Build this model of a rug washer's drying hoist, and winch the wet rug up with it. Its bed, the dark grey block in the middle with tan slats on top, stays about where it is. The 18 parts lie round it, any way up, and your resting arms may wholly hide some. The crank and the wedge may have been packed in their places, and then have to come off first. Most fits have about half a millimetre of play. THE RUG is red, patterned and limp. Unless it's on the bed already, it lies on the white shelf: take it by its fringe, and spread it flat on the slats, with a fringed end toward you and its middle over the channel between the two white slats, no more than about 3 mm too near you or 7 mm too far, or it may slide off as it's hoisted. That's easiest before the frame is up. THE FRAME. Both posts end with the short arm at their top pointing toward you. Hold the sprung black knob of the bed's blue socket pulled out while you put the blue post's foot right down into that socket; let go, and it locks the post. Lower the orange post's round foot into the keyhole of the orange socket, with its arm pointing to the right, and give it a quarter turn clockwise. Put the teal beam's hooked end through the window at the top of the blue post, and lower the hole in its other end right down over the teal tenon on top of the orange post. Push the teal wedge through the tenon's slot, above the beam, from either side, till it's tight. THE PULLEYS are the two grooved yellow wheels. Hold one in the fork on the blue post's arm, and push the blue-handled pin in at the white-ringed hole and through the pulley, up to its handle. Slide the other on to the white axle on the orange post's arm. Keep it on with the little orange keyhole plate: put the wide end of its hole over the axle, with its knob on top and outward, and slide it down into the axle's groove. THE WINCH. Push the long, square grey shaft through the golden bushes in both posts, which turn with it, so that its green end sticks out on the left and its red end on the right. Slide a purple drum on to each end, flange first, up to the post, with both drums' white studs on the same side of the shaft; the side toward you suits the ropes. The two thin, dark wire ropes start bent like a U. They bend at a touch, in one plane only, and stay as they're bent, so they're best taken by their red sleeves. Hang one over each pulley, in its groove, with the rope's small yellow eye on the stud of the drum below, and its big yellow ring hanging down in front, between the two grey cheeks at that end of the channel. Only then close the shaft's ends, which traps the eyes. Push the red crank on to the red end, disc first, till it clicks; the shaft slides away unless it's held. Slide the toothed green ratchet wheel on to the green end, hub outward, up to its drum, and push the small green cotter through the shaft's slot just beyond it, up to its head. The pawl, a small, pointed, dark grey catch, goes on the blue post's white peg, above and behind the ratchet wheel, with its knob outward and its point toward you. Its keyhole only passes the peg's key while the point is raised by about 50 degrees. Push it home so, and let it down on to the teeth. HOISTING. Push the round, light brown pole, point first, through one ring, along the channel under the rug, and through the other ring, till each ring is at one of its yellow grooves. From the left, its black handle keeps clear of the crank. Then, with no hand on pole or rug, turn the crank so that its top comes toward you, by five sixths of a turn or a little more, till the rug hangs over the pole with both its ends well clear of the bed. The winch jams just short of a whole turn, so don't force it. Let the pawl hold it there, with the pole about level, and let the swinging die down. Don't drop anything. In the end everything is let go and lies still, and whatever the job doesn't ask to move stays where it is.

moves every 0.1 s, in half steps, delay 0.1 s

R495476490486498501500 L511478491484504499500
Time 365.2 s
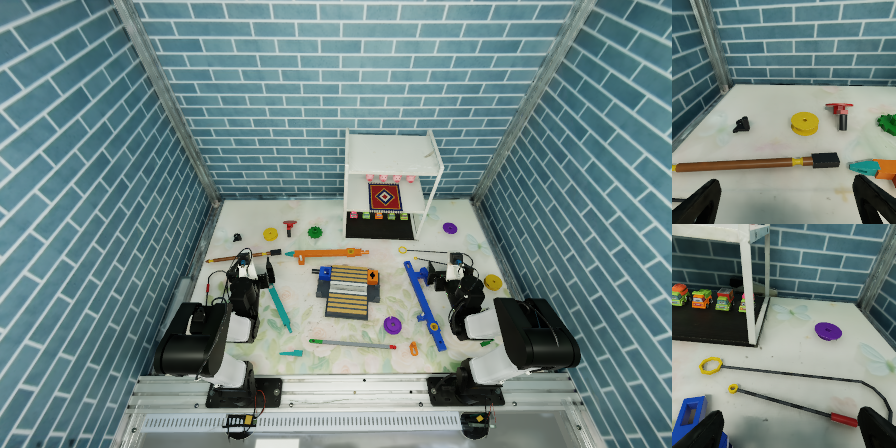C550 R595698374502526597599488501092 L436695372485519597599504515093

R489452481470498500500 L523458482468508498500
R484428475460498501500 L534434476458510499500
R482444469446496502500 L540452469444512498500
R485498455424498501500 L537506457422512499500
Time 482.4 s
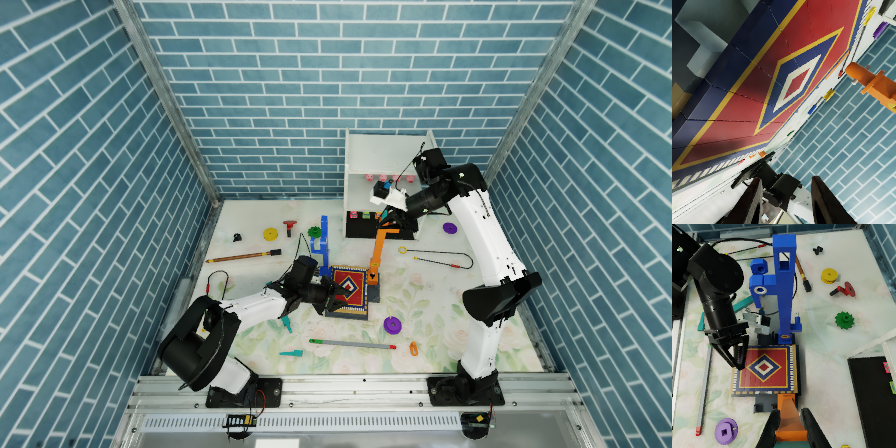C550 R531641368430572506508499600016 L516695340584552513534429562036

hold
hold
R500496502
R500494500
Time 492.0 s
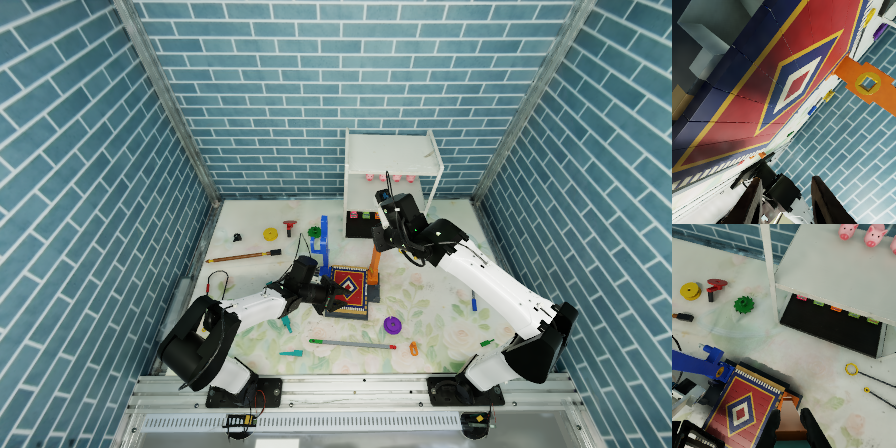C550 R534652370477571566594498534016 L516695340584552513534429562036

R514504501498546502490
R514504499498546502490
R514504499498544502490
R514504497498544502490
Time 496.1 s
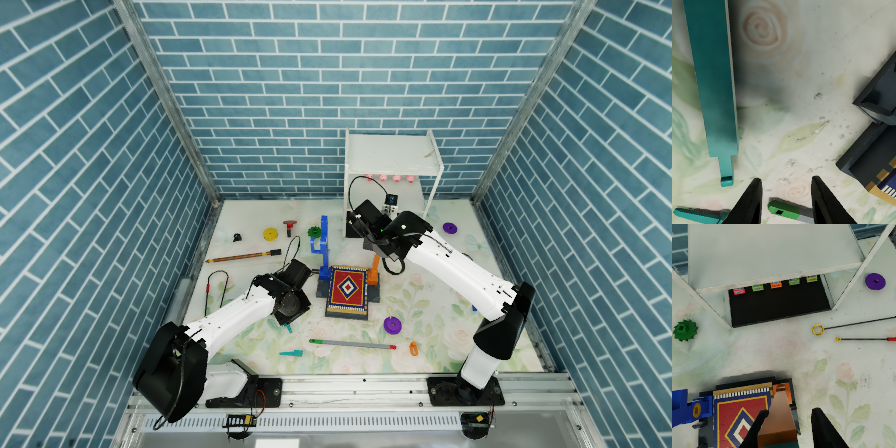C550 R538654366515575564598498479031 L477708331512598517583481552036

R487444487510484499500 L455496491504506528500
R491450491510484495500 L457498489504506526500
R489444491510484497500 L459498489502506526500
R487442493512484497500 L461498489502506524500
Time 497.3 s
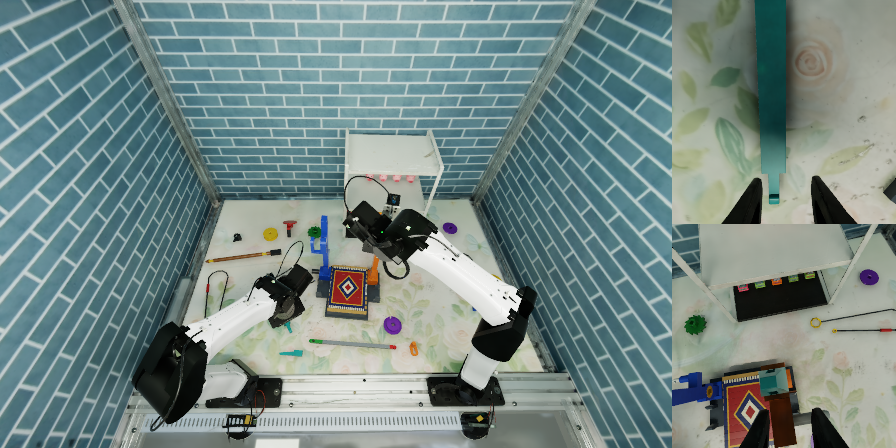C550 R537648360515576564598499478031 L468709330492597521586496550036

R489460509512482497500 L484494493501504510500
R491462509512484497500 L485496493501502508500
R492466507510484497500 L490498495
R496478502506488496500 L494498496
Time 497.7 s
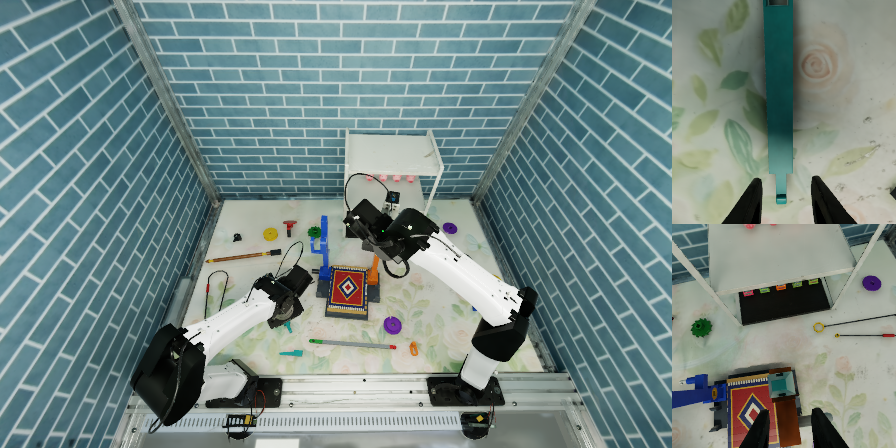C550 R536646361513574566598500480031 L466709329489597521587499549036

R500484500504490496500
R502488498502492498500
R502494498
hold
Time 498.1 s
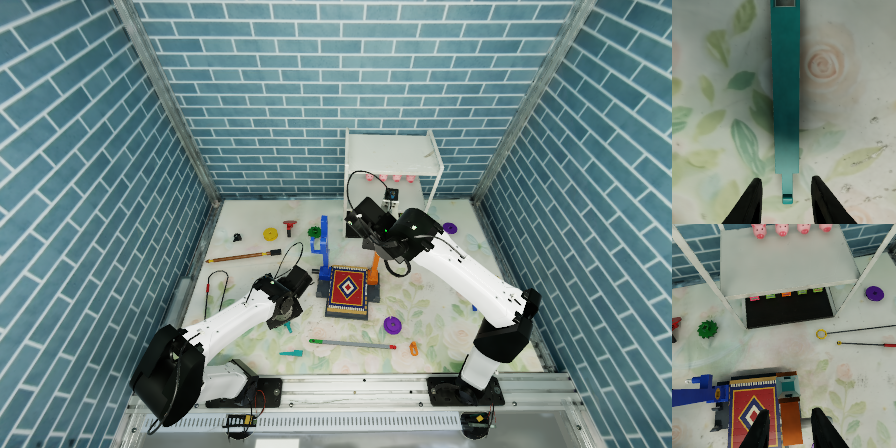C550 R535643361511572569599500485031 L466709329488597521587500549036

R500506498
R500510500
R500508500
R500508500
R500508500
R500508500
R500508500
R498508498
R498508498
R498506498
R500506500
R498504500
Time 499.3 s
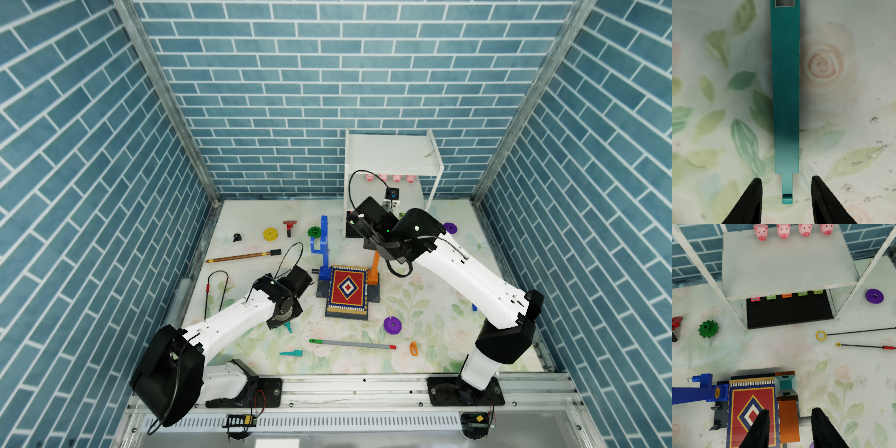C550 R535642361510572569599499486031 L466709329488597521587500549036

R498504500
R498504500
hold
L500518506
L499534508
L495544508
L492548507
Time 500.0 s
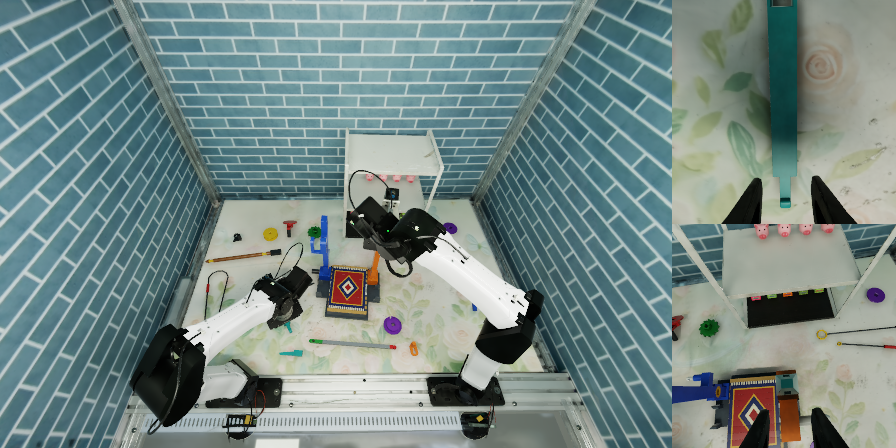C550 R535643361510572569599500486031 L466710329488597522587500549036

L495538508
L497532510
L497530508498502498500
L494530504
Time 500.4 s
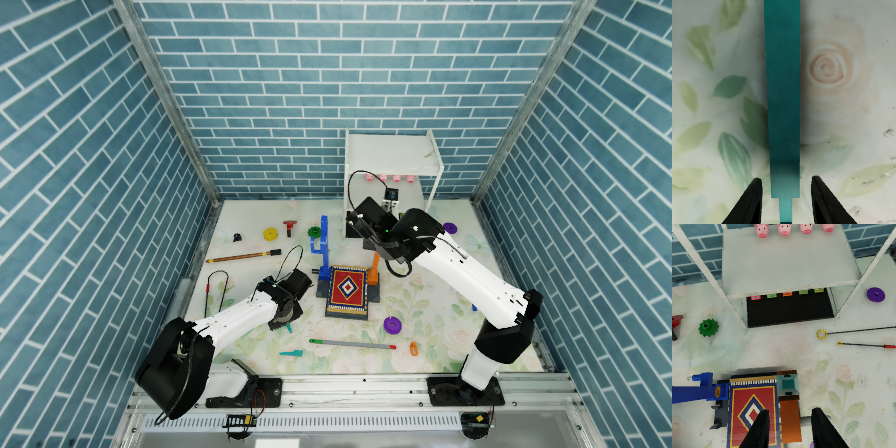C550 R535643361510572569599499486031 L465715330488597522587500549036

L494530502
L494530502
L496528500
L496522498
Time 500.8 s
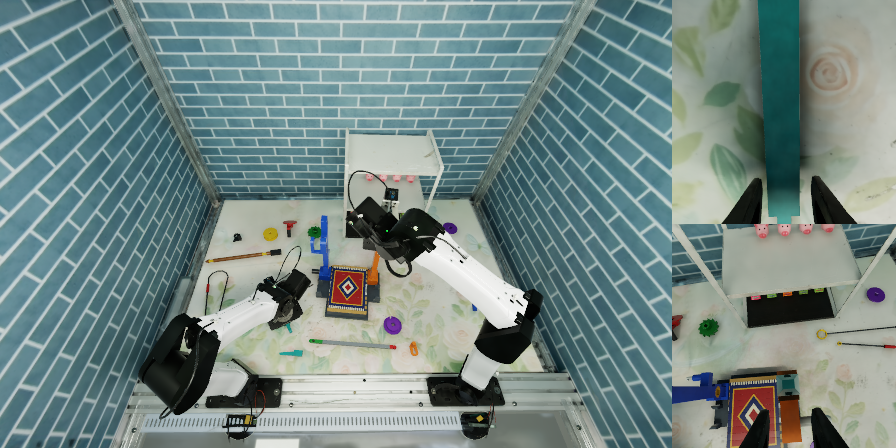C550 R535643361510572569599499486031 L465718331489597522588499548036

L496518496
L496514496
L494514494
L494514494
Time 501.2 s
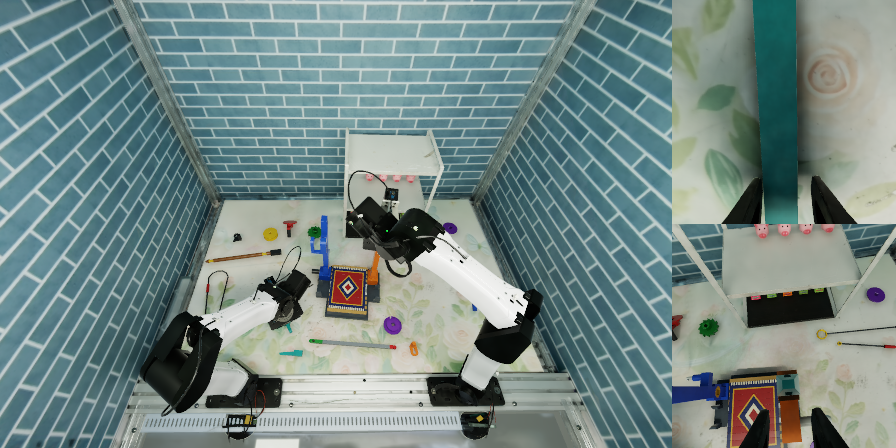C550 R535643361510572569599499486031 L465718332489597523588498548036

L493514492
L496512494
L498508496
hold
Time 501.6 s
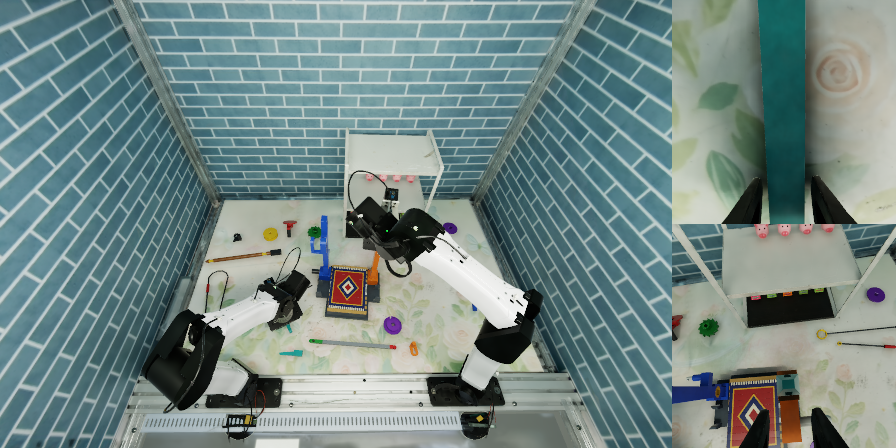C550 R535643361510572569599499486031 L465720331489597521588500548036

hold
hold
L500502500500500500464
L500502500500500500464
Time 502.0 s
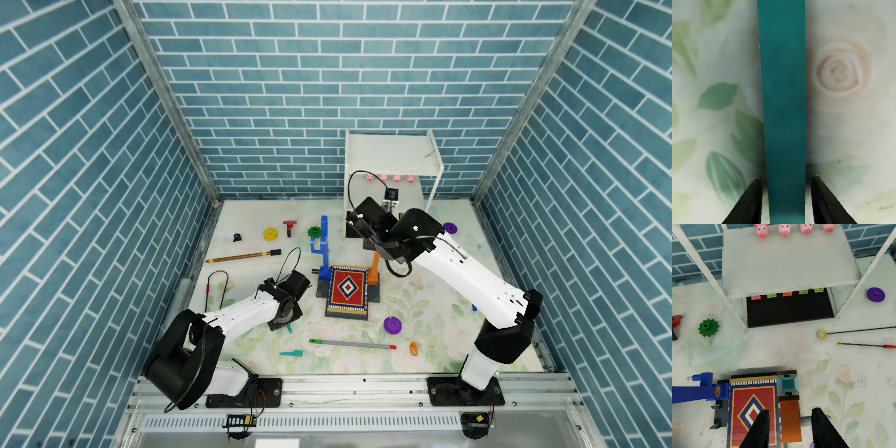C550 R535643361510572569599499486031 L464720331489597521588500548028

L502502500502500500480
L502502500502500500479
L502502500500500500479
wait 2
L502488500
L502474500
L502448500
L502422504
L502430506
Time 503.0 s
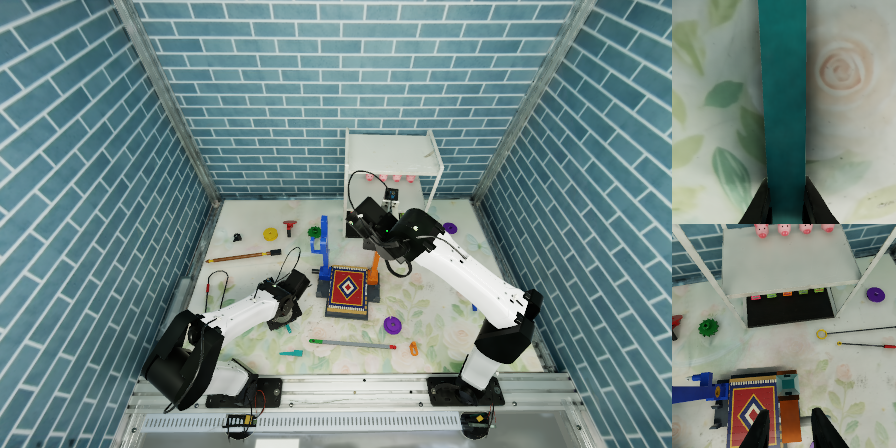C550 R535643361510572569599499486031 L464718331488597520588501548022

L500452500
L495480490
L495486492
L500484498
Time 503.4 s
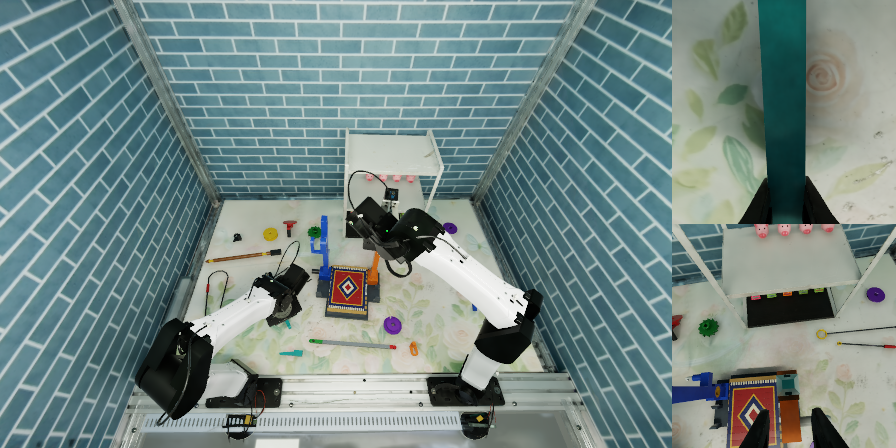C550 R535643361510572569599499486031 L465712331489597521588500548022

L500484502
L502484504
L502486506
L502492504
